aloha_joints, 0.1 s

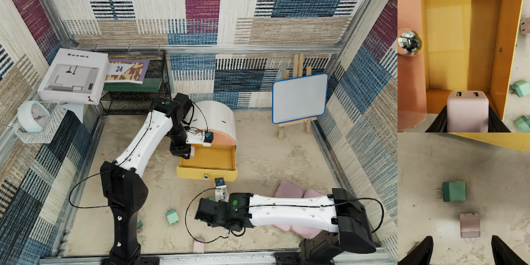R joints 74 93 67 -55 26 66, 157 -17 104, 45 3 -89, 12 -99 2, 73. L joints -25 114 121 -88 12 68, 348 101 203, 2 -26 -97, -100 7 -4, 41. Camera -117 74 885, 63 -2 -77, -3 -100 0
[-0.442, 1.985, 2.110, -1.543, 0.215, 1.186, 0.46, 1.299, 1.617, 1.174, -0.956, 0.456, 1.146, 0.82]

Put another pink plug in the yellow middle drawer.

[-0.470, 1.997, 2.052, -1.465, 0.242, 1.212, 0.34, 1.262, 1.582, 1.132, -1.001, 0.291, 1.084, 0.82]
